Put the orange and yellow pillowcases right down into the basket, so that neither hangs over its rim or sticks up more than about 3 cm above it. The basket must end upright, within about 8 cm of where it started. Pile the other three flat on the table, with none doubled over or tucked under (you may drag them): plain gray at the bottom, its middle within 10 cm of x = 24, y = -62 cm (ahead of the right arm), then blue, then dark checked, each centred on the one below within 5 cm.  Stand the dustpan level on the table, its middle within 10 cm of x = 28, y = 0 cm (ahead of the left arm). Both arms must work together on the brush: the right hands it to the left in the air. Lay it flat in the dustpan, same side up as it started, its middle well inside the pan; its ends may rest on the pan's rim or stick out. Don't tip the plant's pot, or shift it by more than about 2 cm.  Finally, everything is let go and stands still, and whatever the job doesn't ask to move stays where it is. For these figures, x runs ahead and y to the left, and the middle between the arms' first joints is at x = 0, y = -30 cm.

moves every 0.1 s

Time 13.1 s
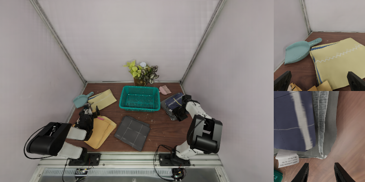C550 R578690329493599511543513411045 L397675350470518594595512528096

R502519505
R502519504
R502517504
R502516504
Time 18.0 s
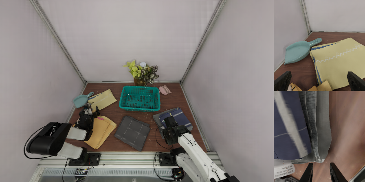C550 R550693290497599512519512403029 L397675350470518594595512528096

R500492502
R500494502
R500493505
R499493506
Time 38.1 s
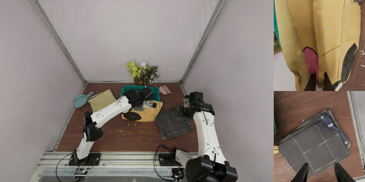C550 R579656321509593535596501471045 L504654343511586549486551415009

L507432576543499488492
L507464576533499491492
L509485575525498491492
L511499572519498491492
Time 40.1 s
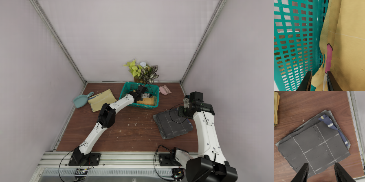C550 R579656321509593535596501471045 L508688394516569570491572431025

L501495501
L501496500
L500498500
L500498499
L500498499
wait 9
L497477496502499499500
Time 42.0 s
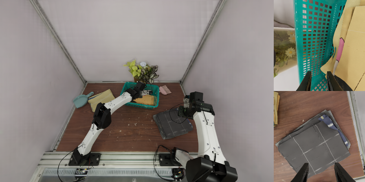C550 R579656321509593535596501471045 L506669391520565574499575434026

L454454500497472481505
L444479505493465479506
L435495508491461479500
L433501507491459478506
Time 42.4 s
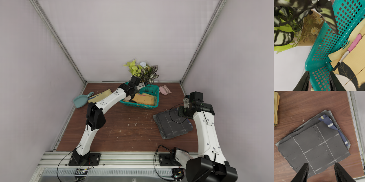C550 R579656321509593535596501471045 L494658393512564576536569436033

L435497505493458477500
L438493504495458476506
L439492503497457475500
L438496503498456476505
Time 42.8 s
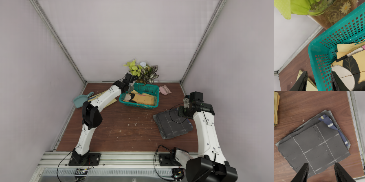C550 R579656321509593535596501471045 L477657396498568574573551454039

L436499503498456477500
L436506503498456478506
L436509503499455478505
L437516503500455480506
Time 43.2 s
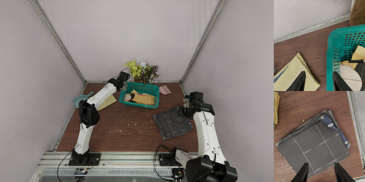C550 R579656321509593535596501471045 L460659398485572567595530489046

L438525503500454481500
L441538503500455484505
L442552502498456486500
L444565502496458488505
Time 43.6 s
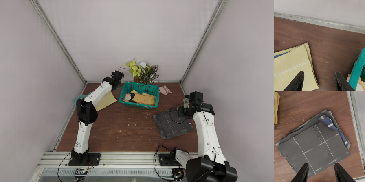C550 R579656321509593535596501471045 L444664401473575560595509530052

L444575500495459489500
L458559497495470494500
L473540495495481498500
L487524494496491502500
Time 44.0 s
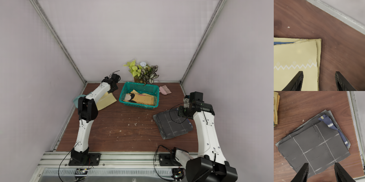C550 R579656321509593535596501471045 L432677402466580550583500556054

L493518494496495503500
L493517494495497504500
L493517494495498505500
L493516495495499505500
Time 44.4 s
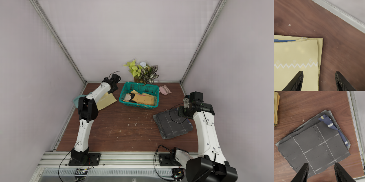C550 R579656321509593535596501471045 L432678401465580549582500558054

L494513496496499504500
L496507497497499503500
L497501499
L499498500
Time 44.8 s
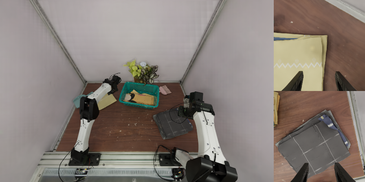C550 R579656321509593535596501471045 L430682400461581545581506558054

L500496502
L501496502
L501497502
hold
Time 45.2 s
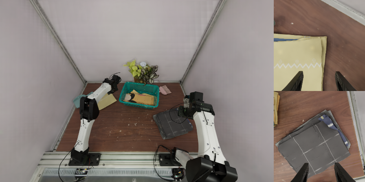C550 R579656321509593535596501471045 L430681401461580546581506559054

hold
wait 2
L504486498497511490500
L507471495495522481500
L517457491493533475500
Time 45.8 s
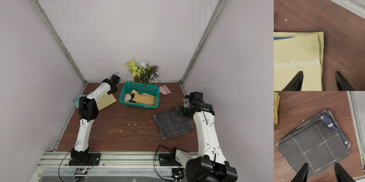C550 R579656321509593535596501471045 L432681399472586543586503550054

L522440490495538471500
L544443484497543479496
L566455477498548487500
L580473469499549496500
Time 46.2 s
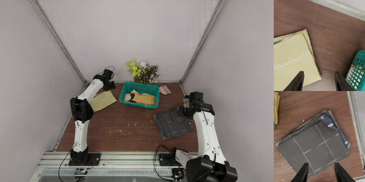C550 R579656321509593535596501471045 L440670397502590543598489519051

L585482467500548502500
L564496474499537503500
L540508482498526503500
L516520493496515501500
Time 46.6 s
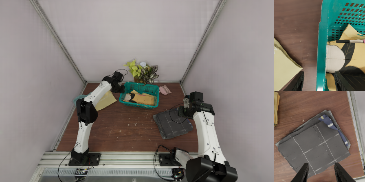C550 R579656321509593535596501471045 L461671388513592537598493483051

L503532499493508501500
L501530500494505500500
L501519500496503499500
L502503500499503497500
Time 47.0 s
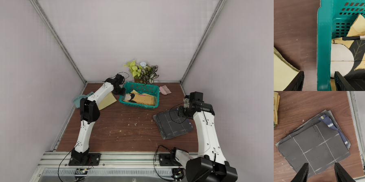C550 R579656321509593535596501471045 L461680388510594531598496480051

L502496500500503497500
L502496500500503497460
L502496500500502497460
L501496500500502497468
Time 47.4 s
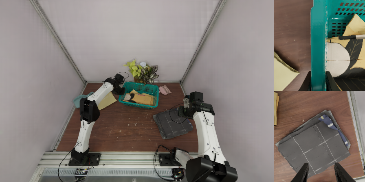C550 R579656321509593535596501471045 L462679388514594531598492480020

L499496500500501499481
L499497499501502501482
L499497499501502502482
L499497499
L498497499
L497498499
L497497499
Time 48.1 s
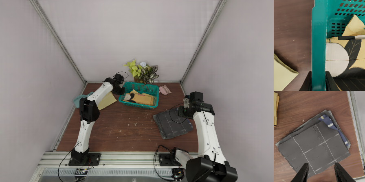C550 R579656321509593535596501471045 L462679388516594530597490480019

L498498499
L497498499
L497499499
L497500499
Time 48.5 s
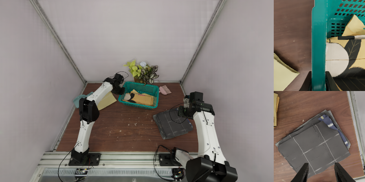C550 R579656321509593535596501471045 L462678388516594531597491478019

L497501499
L497501500
L497502500
L498502500
L498502500
L498502500
L498501500
L498502500
L498501500
L498501500
L498501500
L498501501
L498501501
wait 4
L499501491500497501490
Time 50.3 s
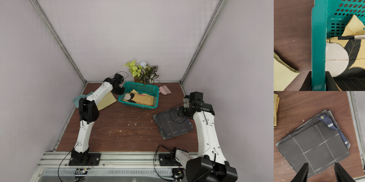C550 R579656321509593535596501471045 L462678387516594531597491478019

L498501480500495501490
L497501472500493501490
L500500469501493501490
L504502468501494501490
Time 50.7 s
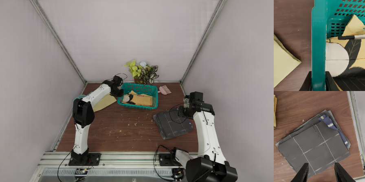C550 R579656321509593535596501471045 L459677380512593534599492486019

L506505467500495500490
L508507475498497500490
L509509483497500499490
L510511489496502499523
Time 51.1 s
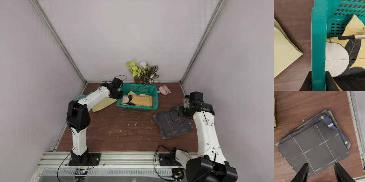C550 R579656321509593535596501471045 L458675375508592537599495491020

L509513490495502498523
L511512490495501497518
L516506496496500491500
L518505497496499489500
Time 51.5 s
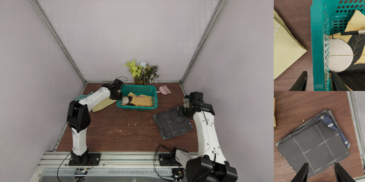C550 R579656321509593535596501471045 L456677373502593536599502489040

L517505498496499489500
L516484499497499490500
L513460500498500491500
L496455515501494490505
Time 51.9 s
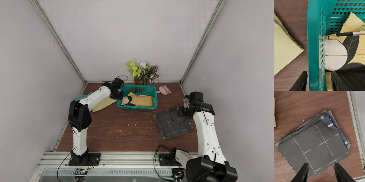C550 R579656321509593535596501471045 L458673374506593535600497491040

L478463525502488489505
L462487531499482488508
L452502537498478488506
L455508540500477488508
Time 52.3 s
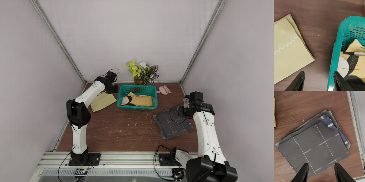C550 R579656321509593535596501471045 L445668386506592539599490510050

L461507540503476490505
L471511535507474499500
L477517531509471509500
L480525524509469519500
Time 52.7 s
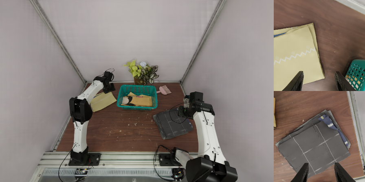C550 R579656321509593535596501471045 L434675395491591541593493537053

L484529519510469525500
L488517512508477519500
L489503507507485511500
L489488505506491504500
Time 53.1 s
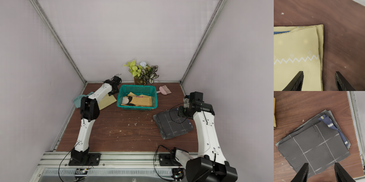C550 R579656321509593535596501471045 L433685398467585540585508553053

L489483506506494501500
L492485505504496500500
L494487504503498499500
L496489503
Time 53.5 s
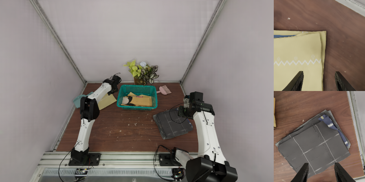C550 R579656321509593535596501471045 L431683399464583542582507556053

L497494500
L500495500
L501495499
L502495499
L502495499
L502495499
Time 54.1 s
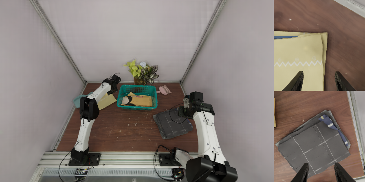C550 R579656321509593535596501471045 L431682399464583542582506557053

L502496499
L501497499
hold
L501502499
